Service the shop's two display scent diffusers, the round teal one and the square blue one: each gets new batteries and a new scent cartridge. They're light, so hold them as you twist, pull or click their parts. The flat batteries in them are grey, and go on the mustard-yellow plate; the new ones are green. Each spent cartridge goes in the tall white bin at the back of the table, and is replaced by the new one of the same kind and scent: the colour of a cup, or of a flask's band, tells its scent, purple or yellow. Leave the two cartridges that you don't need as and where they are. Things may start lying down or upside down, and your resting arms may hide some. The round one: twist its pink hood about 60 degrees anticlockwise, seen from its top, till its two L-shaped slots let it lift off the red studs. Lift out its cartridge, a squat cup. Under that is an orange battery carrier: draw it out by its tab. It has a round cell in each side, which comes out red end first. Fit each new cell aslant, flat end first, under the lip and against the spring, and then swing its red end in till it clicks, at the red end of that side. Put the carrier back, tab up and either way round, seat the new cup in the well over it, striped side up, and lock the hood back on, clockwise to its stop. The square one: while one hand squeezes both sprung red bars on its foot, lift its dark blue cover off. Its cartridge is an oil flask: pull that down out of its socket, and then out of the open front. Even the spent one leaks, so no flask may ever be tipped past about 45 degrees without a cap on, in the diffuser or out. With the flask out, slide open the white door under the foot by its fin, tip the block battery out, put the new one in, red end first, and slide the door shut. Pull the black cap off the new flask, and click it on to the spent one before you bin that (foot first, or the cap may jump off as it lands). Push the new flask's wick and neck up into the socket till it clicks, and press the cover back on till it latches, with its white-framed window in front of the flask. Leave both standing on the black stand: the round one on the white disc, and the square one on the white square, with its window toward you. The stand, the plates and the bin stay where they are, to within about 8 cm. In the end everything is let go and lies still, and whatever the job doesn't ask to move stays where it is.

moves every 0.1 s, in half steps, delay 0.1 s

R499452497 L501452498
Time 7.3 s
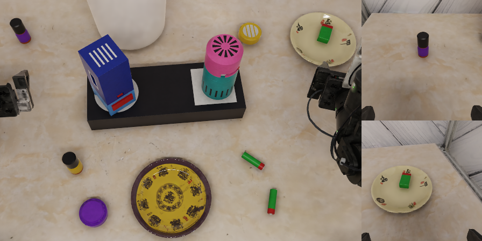C566 R583658352528541587596492473094 L413663351493547588600502507093

R497406495 L501406496
R485372470495494503500 L509368472498504499500
R474360450492488504500 L516354451496510501500
R464414423480484504485 L524406421483512501485
R457470412469482505485 L527460410473514499485
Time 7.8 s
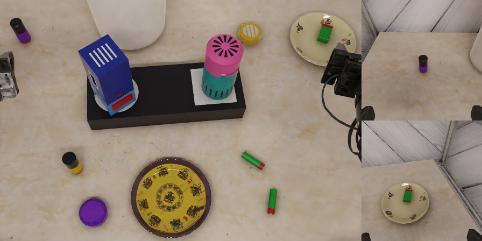C566 R582636348525537589597494475091 L413641347494543590600502506090

R456502410463482505492 L531490407466516500492
R467510432469486505500 L527500431473514499500
R469490435475486505491 L528482433479516499491
R467476432479486506491 L529468430483518501491
R460464422481484506495 L533456420485518501495
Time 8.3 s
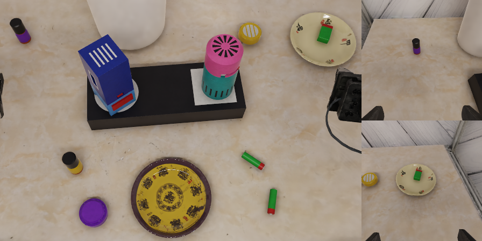C566 R575633334516551584599493486074 L417636332499556583600501500073

R470466438485488506500 L529458438491516501500
R473472434484488505492 L529464436487516500491
R471476427480488504492 L529470430483516501491
R467470422479486506495 L530462421485518501495
R474474432484490505500 L526462433489516501500
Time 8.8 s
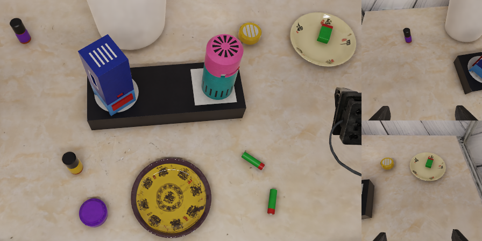C566 R568627322506559581600495497064 L421629320506562578600501492062

R483474437488494504500 L524470439489514501500
R486482445486494504500 L524478447489514501500
R488482452489496503500 L523478451489512501500
R493478458491498501500 L519476456494510500500
R495480463495498503500 L514476463496510501500
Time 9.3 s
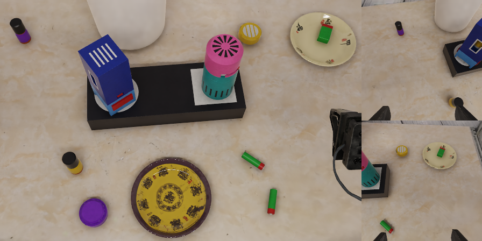C566 R563623313498564576600498504063 L424624311510565575599500487062

R500478468497500501500 L513478468498508499500
R502478473497502501500 L511478472500508500500
R499476477 L511476474500508500500
R501476479500502500500 L512474477502508501500
R502478480500502500500 L513474479502508501500
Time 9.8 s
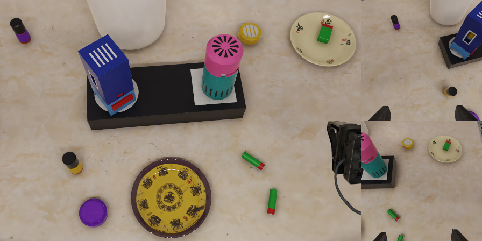C566 R561622308495568573600500508063 L426623306512569572599500484062

R508480484 L512478483502508501500
R508480490 L508480488504506499500
R508482494 L505482491
R508480496 L504482493506504500500
R508480496 L504482495506504500500
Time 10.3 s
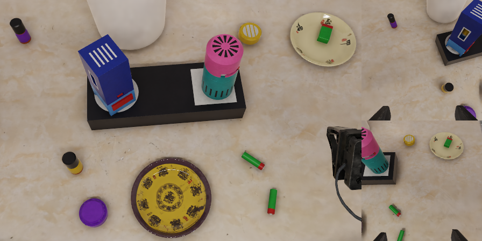C566 R560622305494570572600500508063 L427621304514569571598499482062

R508480496 L504482495
R505482497 L503484497
R503490497 L503488497
R503496499 L503494499
hold
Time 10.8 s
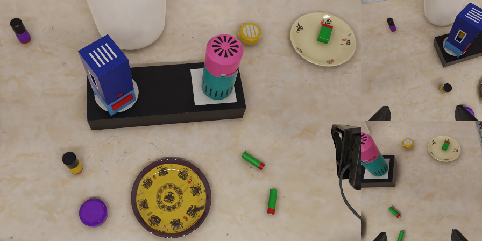C566 R561619305495568573600500507063 L427619303515568572598500480062

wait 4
R490524505491490495500
R478548510480478489500
R466570514471468484492
R461588517466464482492
R457594515464460482491
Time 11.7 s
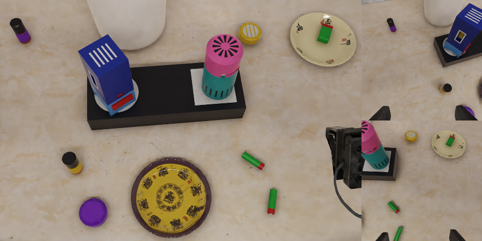C566 R559624306494574567599495514057 L427619303515568572598500480062

R458590513467458485495
R457586515469458486493
R458586513469458486500
R458586513469458486494
R459586510467460485500
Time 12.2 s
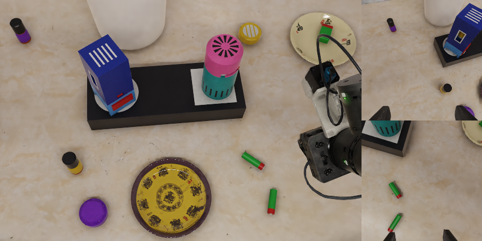C566 R552640309491588547592490537046 L427619303515568572598500480062

R460588508466458487493
R460584506468458487495
R458582505468458487494
R456580505468458487500
R466554501477468493500
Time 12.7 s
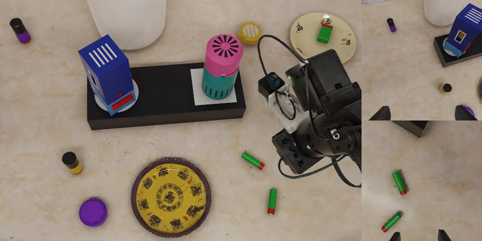C566 R547657312495597524581490558036 L427619303515568572598500480062

R467542504480470496500
R469538505482472496500
R470542503478472495500
R476536496482478496500
R482530492484482499500
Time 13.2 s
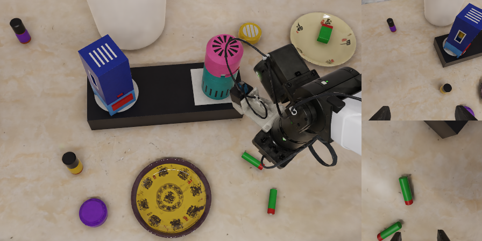C566 R542666315499599512571492570035 L427619303515568572598500480062

R482526490485482499500
R482528492484484499500
R482530490484484497500
R485528489484484499500
R485526487484486499500
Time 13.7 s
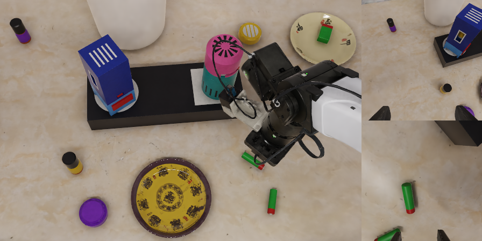C566 R540670316501600507566494575035 L427619303515568572598500480062

R487524487484486499500
R488522486484488499500
R491518482485490499500
R494514481487492500500
R494512479489492501500
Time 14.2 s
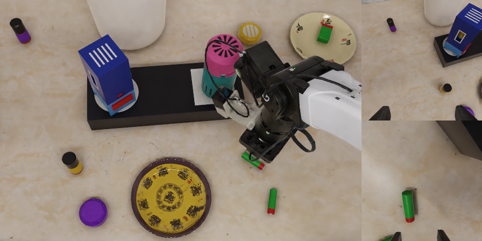C566 R539672317502600505563495578035 L427619303515568572598500480062

R494512479489494501500
R494512479489494501500
R496512480489494501500
R498510480489496501500
R499508483490496499500
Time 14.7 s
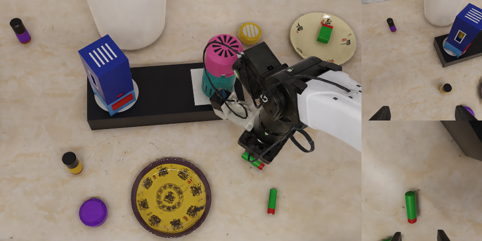C566 R538673317501600503561497579035 L427619303515568572598500480062

R502506486492498498500
R503504491
R501500496
hold
hold
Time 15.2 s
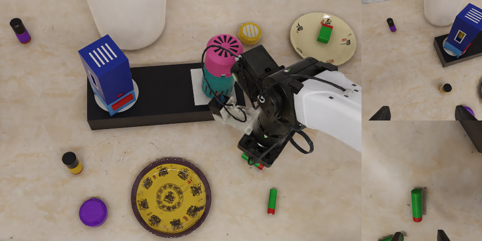C566 R538674315502600499560499580035 L427619303515568572598500480062

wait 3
R500516500
R499532496
R501532496
R502538494500500500500
R501536498
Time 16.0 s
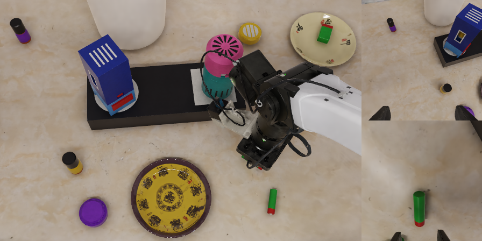C566 R538676314502600499559500580035 L427619303515568572598500480062

R500538500
R500530500
R499526502
R499524502
R501526498
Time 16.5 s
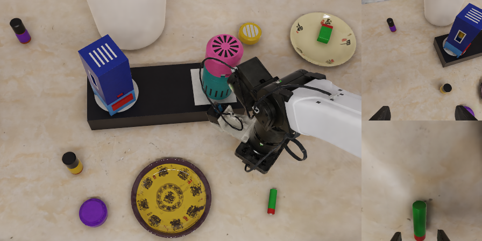C566 R538681314502600499559500580035 L427619303515568572598500480062

R503528497
R503528497
R503524499
R501520498
R501514498
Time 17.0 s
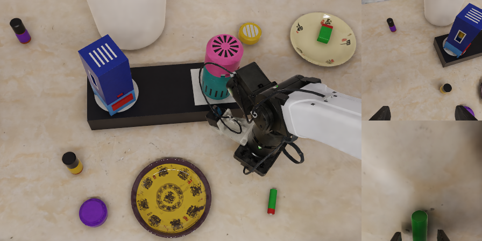C566 R538684314502600499559500580035 L427619303515568572598500480062

R503510497
R504510495
R504510495
R504508495
hold
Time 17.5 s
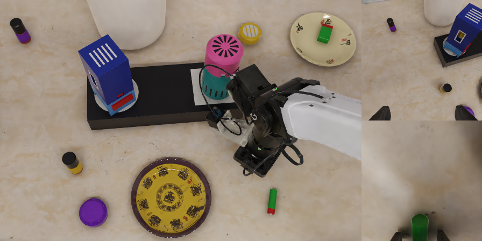C566 R538686314502600499559500580035 L427619303515568572598500480062

hold
hold
hold
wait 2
R500500500500500500495
R500500500500500500495
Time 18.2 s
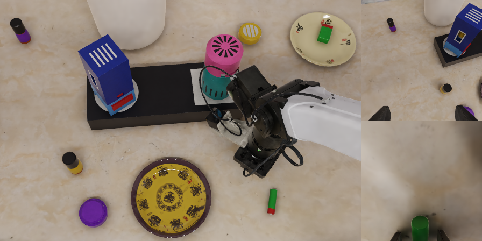C566 R538686314502600499559500580034 L427619303515568572598500480062

R500500500500500500490
R500500500500500500490
R500498500500500500490
R500500500500500500490
R500500500500500500491
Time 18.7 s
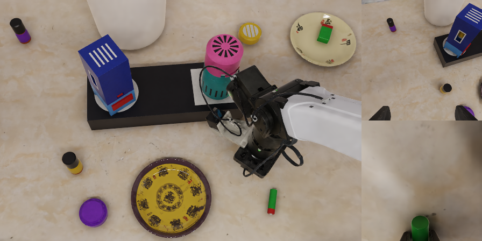C566 R538686314502600499559500580019 L427619303515568572598500480062

R500500500500500500493
R500498500500500500494
R500500500500500500495
R500500500500500500495
R500500500500500500505
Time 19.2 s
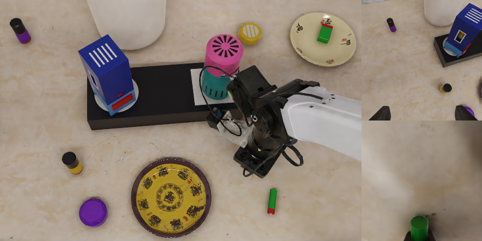C566 R538686314502600499559500580013 L427619303515568572598500480062

hold
hold
hold
R500458500
R501420498
R500414500
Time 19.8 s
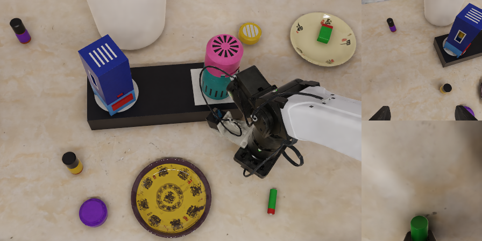C566 R538685313502600498559500580013 L427619303515568572598500480062

R498424506
R520458517502482501500
R543482529498466499500
R556490548500452500500
R560492562502444501500
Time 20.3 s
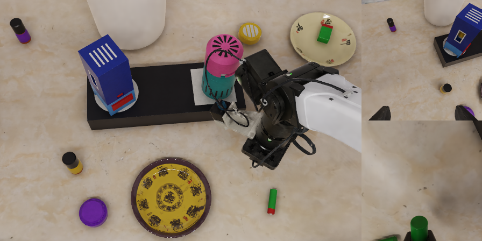C566 R541676316502600499553500585013 L427619303515568572598500480062

R557496563502436501500
R555498562502432501500
R555498562502432501500
R550496559503436499500
R536496543503448499500
